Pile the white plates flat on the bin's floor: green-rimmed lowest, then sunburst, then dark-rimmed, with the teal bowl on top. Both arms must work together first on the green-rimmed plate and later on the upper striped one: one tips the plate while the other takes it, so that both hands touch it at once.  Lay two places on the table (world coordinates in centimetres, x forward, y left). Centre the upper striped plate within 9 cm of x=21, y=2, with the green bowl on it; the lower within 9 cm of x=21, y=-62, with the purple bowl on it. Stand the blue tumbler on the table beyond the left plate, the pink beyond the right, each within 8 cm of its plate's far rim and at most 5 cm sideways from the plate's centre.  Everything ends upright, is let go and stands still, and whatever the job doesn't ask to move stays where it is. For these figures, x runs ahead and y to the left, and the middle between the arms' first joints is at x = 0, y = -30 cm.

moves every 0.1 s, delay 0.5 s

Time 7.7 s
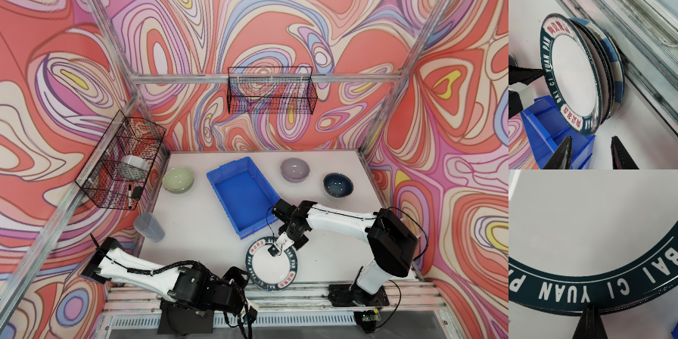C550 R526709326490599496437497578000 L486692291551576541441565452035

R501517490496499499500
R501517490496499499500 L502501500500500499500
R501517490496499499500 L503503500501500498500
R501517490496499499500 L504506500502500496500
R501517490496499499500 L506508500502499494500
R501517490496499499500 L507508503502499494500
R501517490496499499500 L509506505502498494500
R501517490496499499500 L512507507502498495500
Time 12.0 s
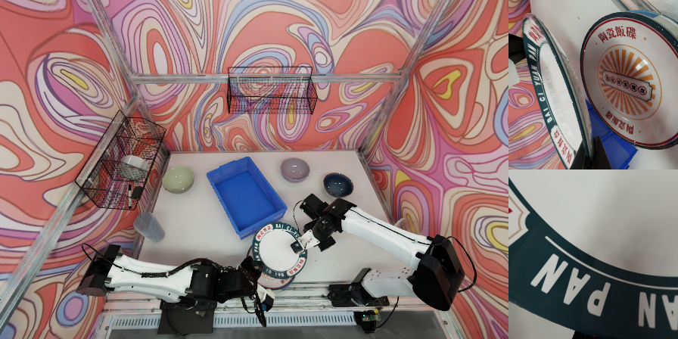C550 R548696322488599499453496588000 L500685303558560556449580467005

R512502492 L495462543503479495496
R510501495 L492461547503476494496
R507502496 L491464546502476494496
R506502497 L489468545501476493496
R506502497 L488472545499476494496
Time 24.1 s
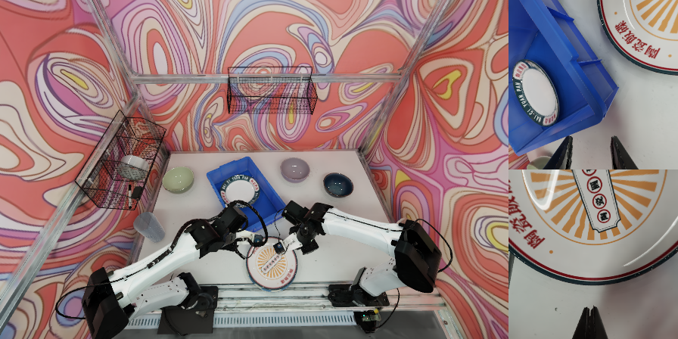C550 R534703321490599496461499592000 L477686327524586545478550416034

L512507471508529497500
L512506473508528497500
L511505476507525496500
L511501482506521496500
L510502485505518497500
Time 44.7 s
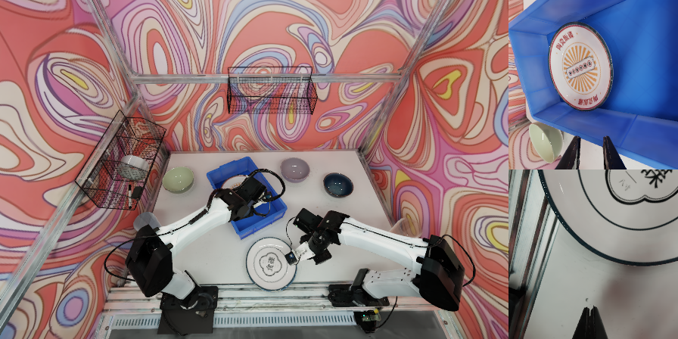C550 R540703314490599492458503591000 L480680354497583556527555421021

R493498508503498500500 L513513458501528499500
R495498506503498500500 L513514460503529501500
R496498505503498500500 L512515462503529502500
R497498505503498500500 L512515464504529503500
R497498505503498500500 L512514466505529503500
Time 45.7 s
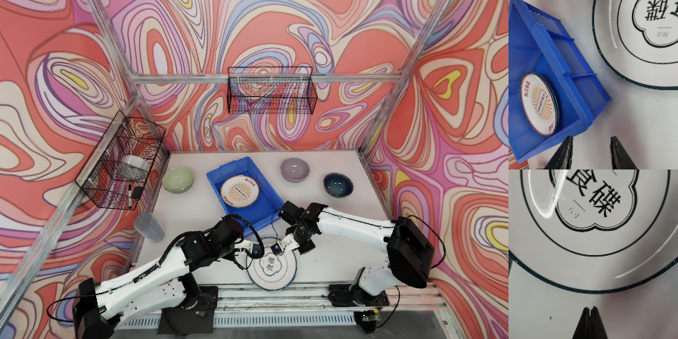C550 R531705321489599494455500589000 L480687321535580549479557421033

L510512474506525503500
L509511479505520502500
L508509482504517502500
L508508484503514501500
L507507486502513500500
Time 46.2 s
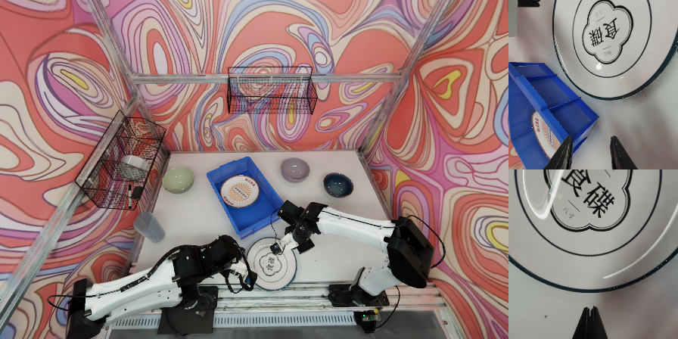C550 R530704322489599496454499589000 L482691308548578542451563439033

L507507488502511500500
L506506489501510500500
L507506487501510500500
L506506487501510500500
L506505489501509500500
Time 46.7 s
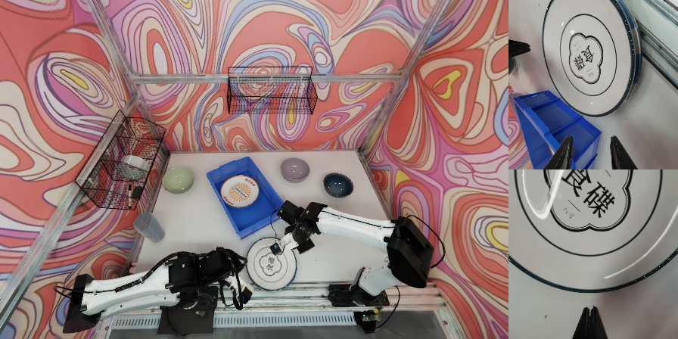C550 R530704322489599496454499589000 L483694302554576536439565455033

L505504493500506500500
L505503495499504500500
L505503496499503500500
L504504496498503500500
L504504496498502500500
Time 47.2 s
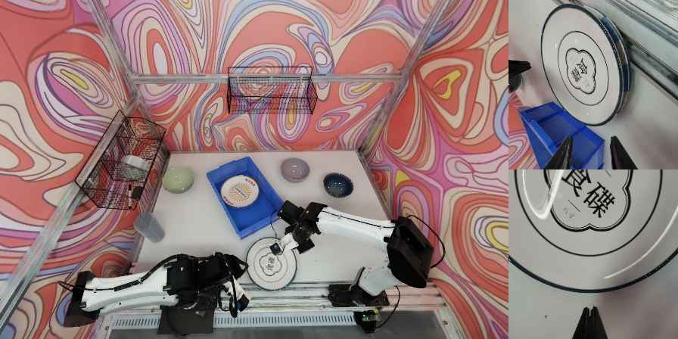C550 R530704322489599496454499589000 L484695299558575533435566464033

L504504496
L503503497
L502502498
hold
hold
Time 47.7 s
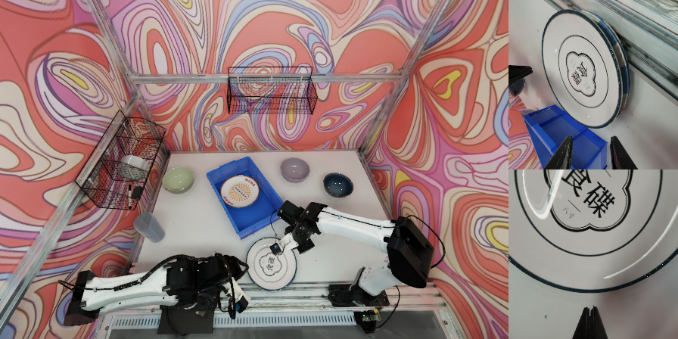C550 R530704322489599496454499589000 L485695298559574532434567466033

hold
hold
R501503500
R501506500
R501512499
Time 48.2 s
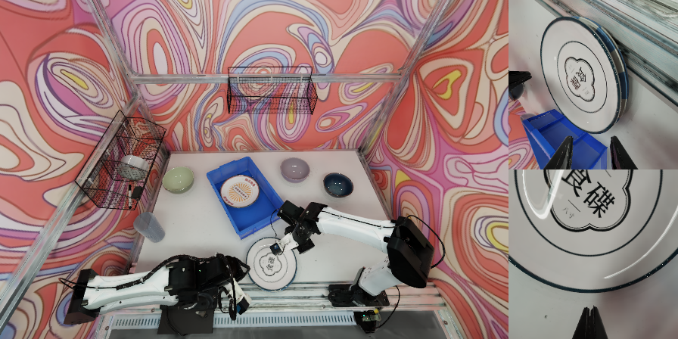C550 R530704322489599496454499589000 L485696297559575530433566466033

R503518498
R503520498
R501518499
R500514501
R500512501
R500512500
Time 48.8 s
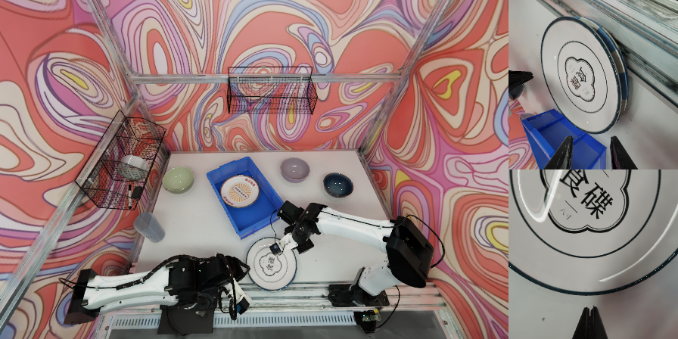C550 R530706322489599496454498589000 L485696297559575530434566465033

R501513499
R502514498
R502514498
R501513498
R501511498
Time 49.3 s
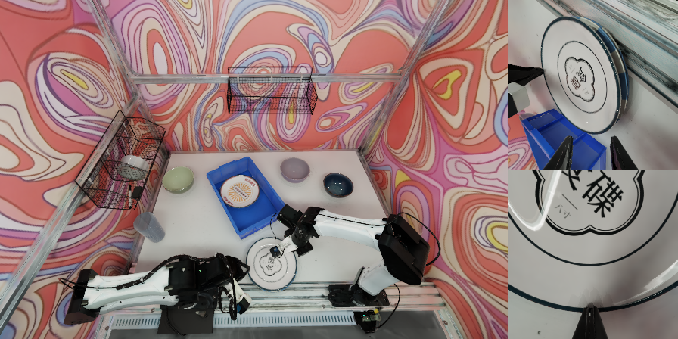C550 R530711322489599496454499589000 L485696297559575530434566465033

R502510497
R502508497
R502508497
R502507497
R502507497
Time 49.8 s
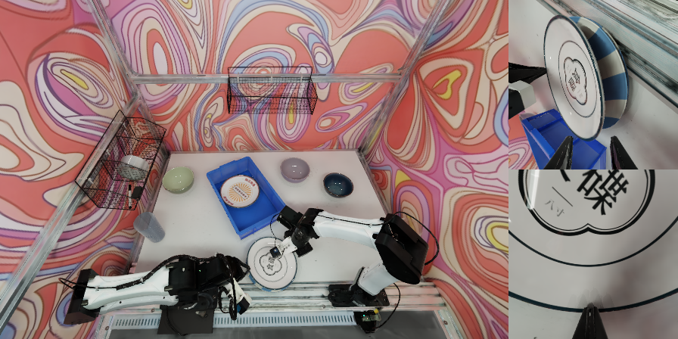C550 R530713322489599497454498589000 L485696297559575530434566465033

R502506497
R502504497
R502503497
R502503497
R503503497 L501499500500500502500
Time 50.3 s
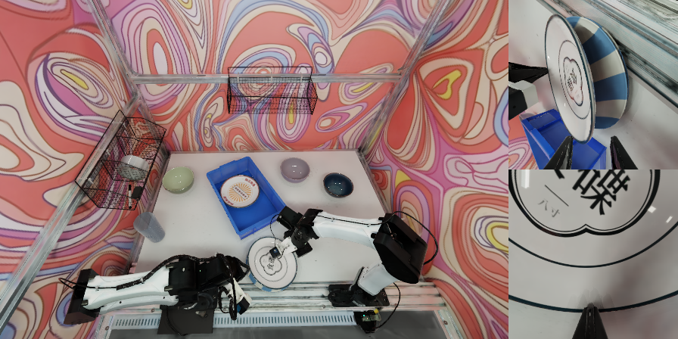C550 R530714322489599497454498589000 L485696297559575530434566465033

R503503497 L503498501500500503500
R503503497 L507496501499500504500
R503503497 L511491502500500504500
R503503497 L514488503
R503503497 L515490504500500499500
R503503497 L516495506501500497500
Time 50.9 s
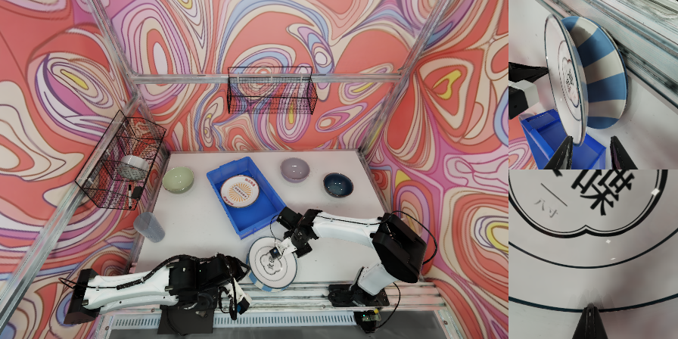C550 R530714322489599497454498589000 L485697297557577530432564465033

R503503497 L519498507501500495500
R503503497 L520500508501501494500
R503503497 L520503508501501494500
R503503497 L516503506501501495493
R503503497 L514501504501502495493
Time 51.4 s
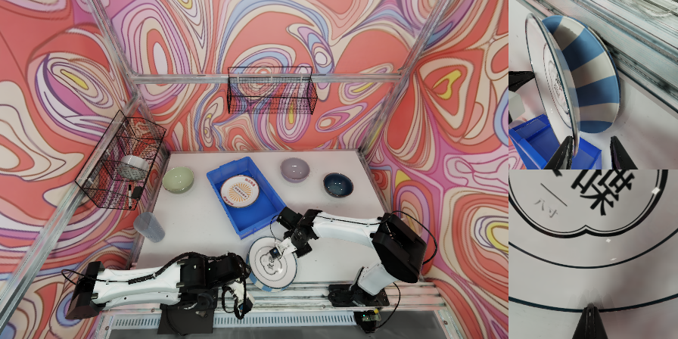C550 R530714322489599497454498589000 L487700297550582528426557464033

R503503497 L511497503501502495485
R503503497 L509494502501502495489
R503503497 L507494501500502496488
R503503497 L505496501500501497493
R503503497 L504497500500501498494
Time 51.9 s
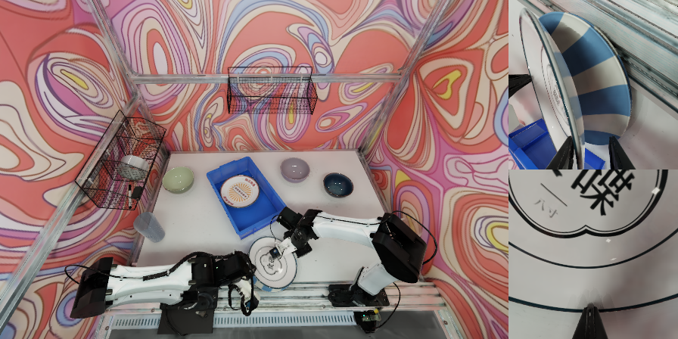C550 R530714322489599497454498589000 L491704300549582529426557464027

R503503497 L504497500
R503503497 L503498500
R503503497 L502498500
R503503497 L502498500500501499495
R503503497 L502498500500501499495
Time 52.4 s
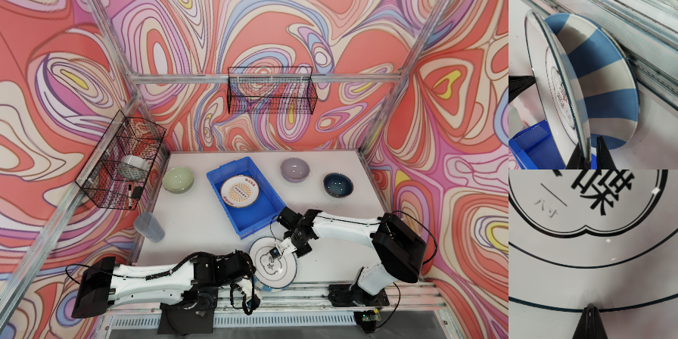C550 R530714322489599497454498589000 L493703300552580529428560464008

R504496499 L502498500
R506488500 L502498500
R512475502499503499500 L504495501501500498496
R517463503500505500500 L506492501501500496496
R518457505501506501500 L507490502501500495496
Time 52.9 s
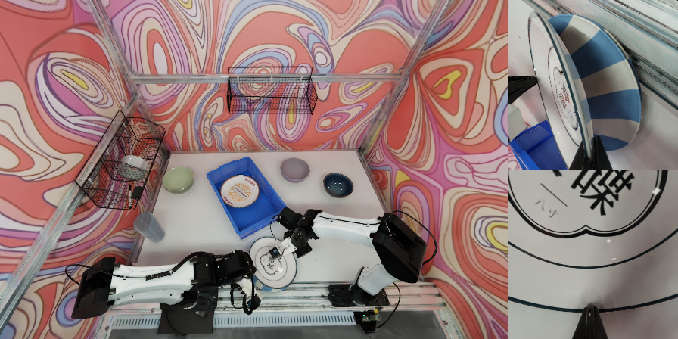C550 R530714322488599497454498589000 L493703300552580529428560464005

R521453505502507502500 L511483503502500493496
R526454503501508501500 L514476505503500491496
R532455501500510500500 L518470506505499489496
R524464500500507500500 L517470507504499489496
R527460498500508500500 L523454511508499485496
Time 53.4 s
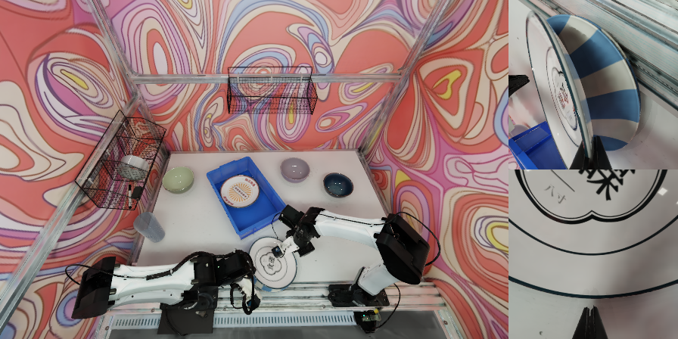C550 R533709323489599496458499591000 L493703300552581529427559465005

R533455498501510500500 L528438515512499482496
R532456499501510500500 L531426520516498480496
R522466497502506500500 L526435519514497482496
R516476494500503499500 L521438520515496484496
R513483494 L516448517513496487496
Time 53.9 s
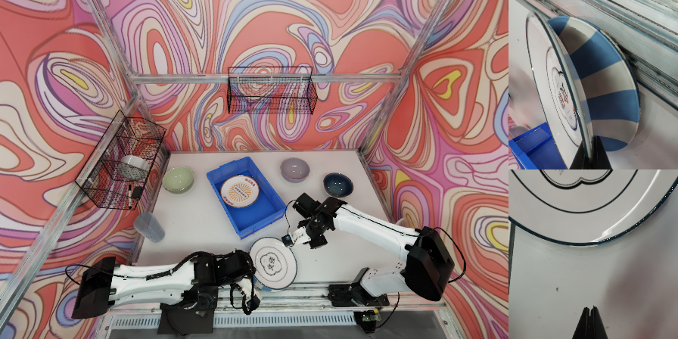C550 R542697324489599497468499595000 L493703300552580528427559466005

R509483498 L514442524513492486496
R506484500503501501500 L513435531514488485496
R504486500504500501500 L511440529512488486496
R504486501504500502500 L507442536511483487496
R504487501504500501500 L502446542509479488496
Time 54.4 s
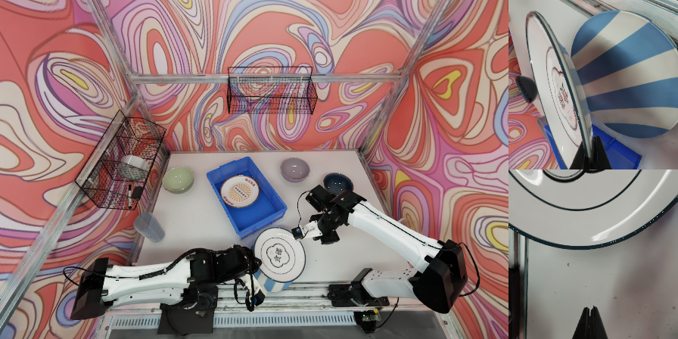C550 R550688324489599497478500597000 L498690304559572536432569474005

R504487501503500501500 L501454536507481489496
R503489501 L498454540506477488496
R503493501 L496454543504475488496
R502498500 L493455550503470488496
L490455554503467487496
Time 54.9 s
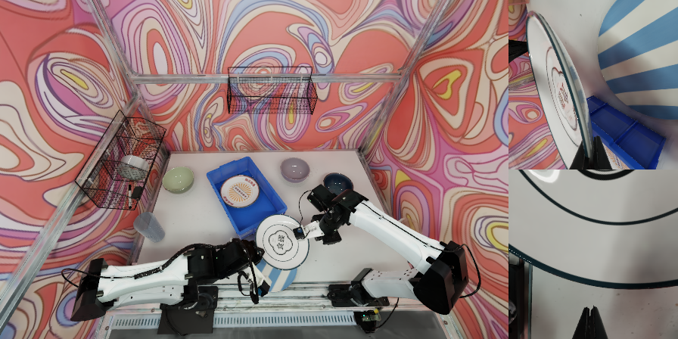C550 R551687324489599498478500598000 L500679312558566547437574474005

L488459553503467488496
L487463552502467489496
L485467552502467490496
L484469552502466490496
L482472552502466490496
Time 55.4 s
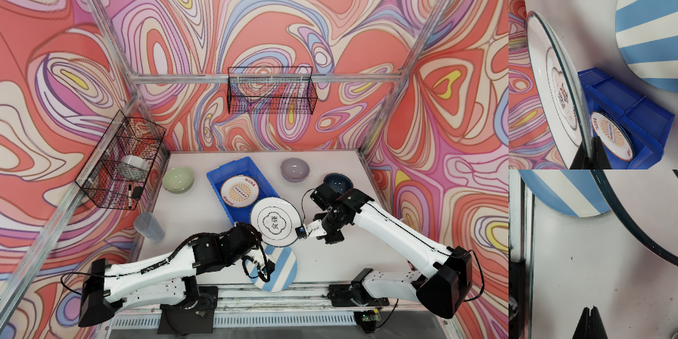C550 R551684324488599499478498598000 L497674326544567560446573458005

L481473551503466491496
L480474552504467492496
L479475552504467492496
L484474538506475493496
L483475536507476494496
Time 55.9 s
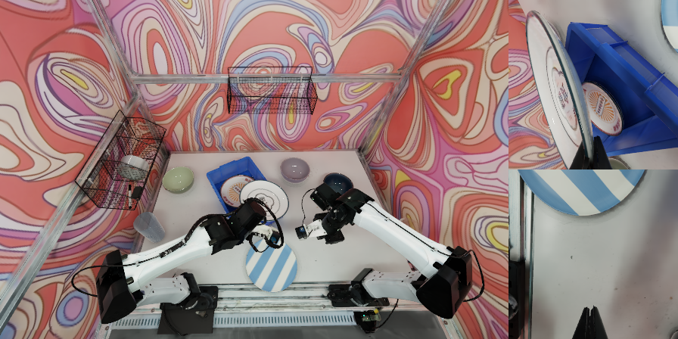C550 R551684324488599500478498598000 L492672343521571567465569437005

L483476534507477494496
L486476534507479495496
L484477534508479495496
L485477528508482496496
L487477526509483497496
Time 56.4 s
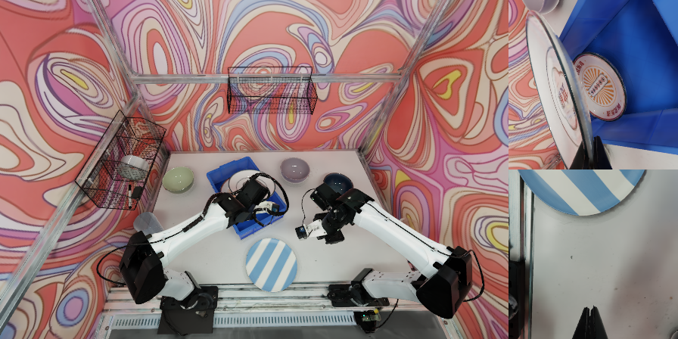C550 R551684324488599500478498598000 L487673358502575566488566425005

L488476524509485497496
L489476522510486498496
L489475519510488498496
L489475518510488499496
L489475519510488499496
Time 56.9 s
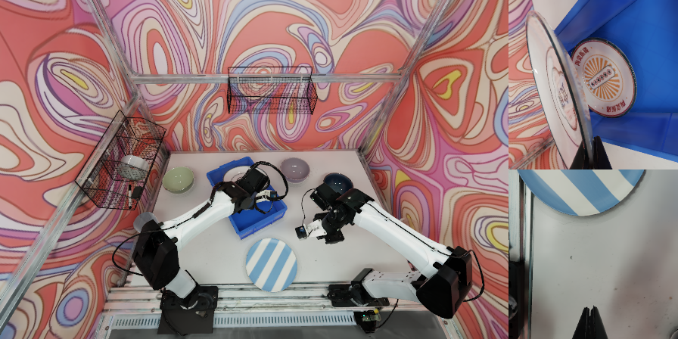C550 R551684324488599500478497598000 L484674367494578563502563422005

L489475520510488499496
L489476518510488499496
L489475515510490500496
L491475513510491500496
L491474512510492500496
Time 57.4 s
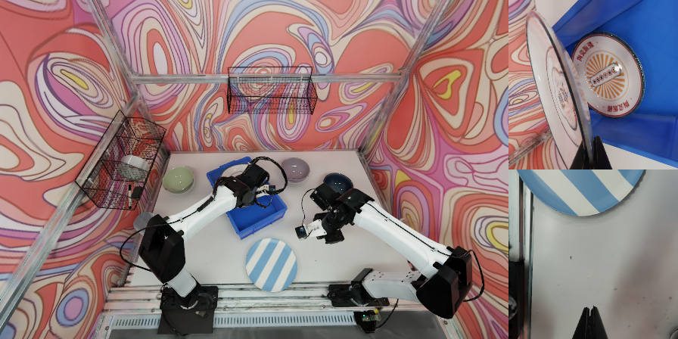C550 R551684324488599500478497598000 L483674370491578561509562422005

L492474512510492500496
L492474512510492500496
L492477511510493501496
L492484508508494502496
L493491504505496502496
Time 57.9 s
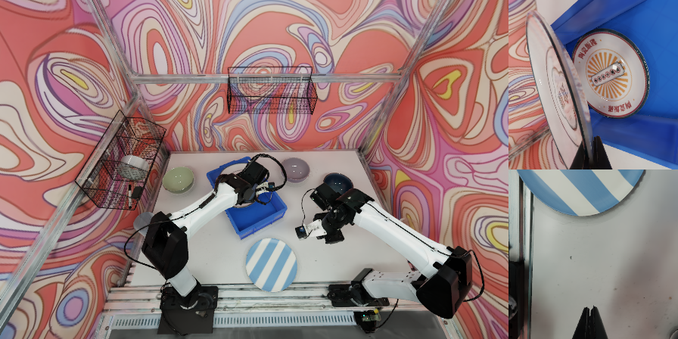C550 R551684324488599500478497598000 L482674372489579561512562422005

L496493503504498501496
L498495502
L500496501
L500497501
L500498500
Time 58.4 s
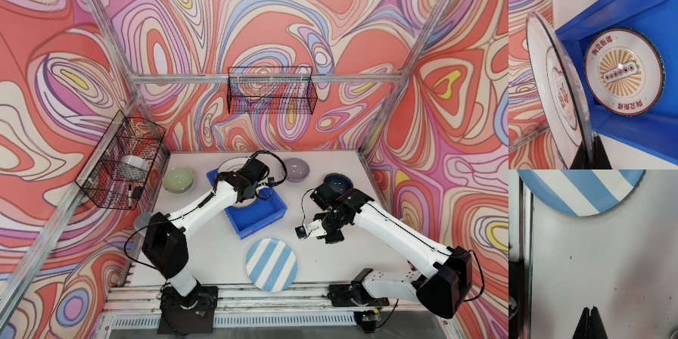C550 R551684324488599500478497598000 L481669375485574565516567427005

hold
hold
L499499498
L499500498
L500501498
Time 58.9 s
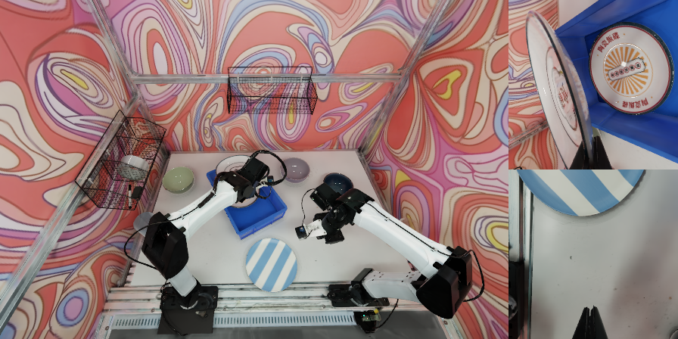C550 R551684324488599500478497598000 L480669376484573567517569429005

L500502498
L500504498
L500503499
L500502499
hold
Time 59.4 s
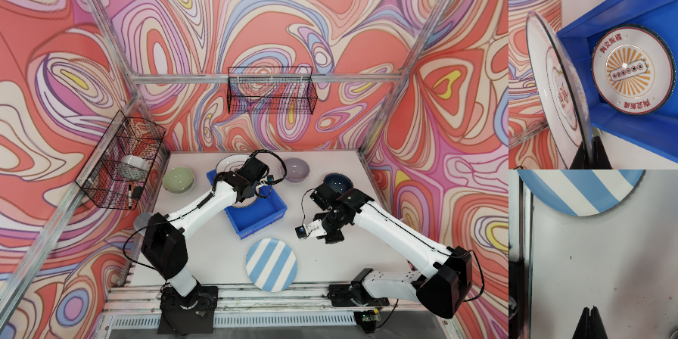C550 R551684324488599500478497598000 L480667376485572568517569430005

hold
L501504500499498500496
L502508500499497500496
L503518501498493500496
L504528501497489500496
